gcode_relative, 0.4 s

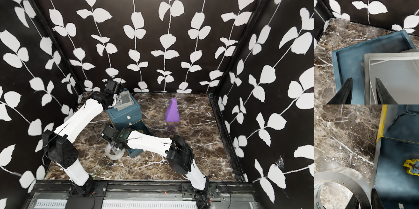R 216 149 128, 34 28 -90, 67 -74 2, 19. L 440 210 259, 66 24 -71, 31 -95 -4, 36. Camera -124 -57 904, 64 -1 -77, 1 -100 2

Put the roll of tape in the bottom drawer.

T1 G91 G1 X50.0 Y-42.2 Z-10.6 A0.4 B-0.1 C18.6 S0.0
T2 G91 G1 X-18.9 Y5.5 Z69.2 A-0.6 B-2.7 C0.5 S38.7
